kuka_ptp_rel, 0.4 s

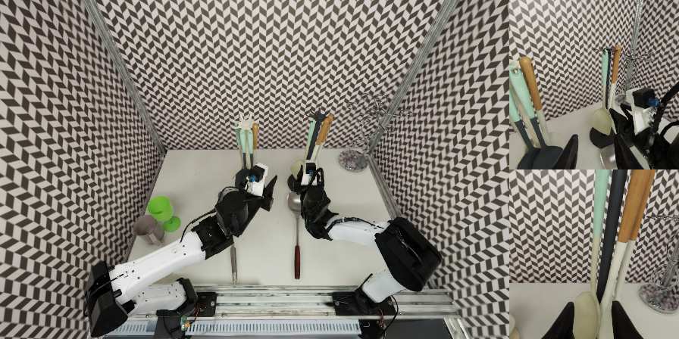R joints 38 91 42 53 44 -8, 410 -134 245, 99 -10 4, -11 -99 9, 32. L joints -56 66 54 13 -24 1, 283 21 361, 86 -52 -1, -52 -86 -1, 34. Camera -111 57 883, 63 1 -78, 0 -100 -2

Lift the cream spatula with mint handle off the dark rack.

R: PTP_REL {A1 -0.06, A2 0.04, A3 0.13, A4 0.13, A5 0.11, A6 -0.06}
R: GRIP(31.6)
L: PTP_REL {A1 -0.03, A2 0.12, A3 0.01, A4 0.35, A5 -0.39, A6 -0.28}
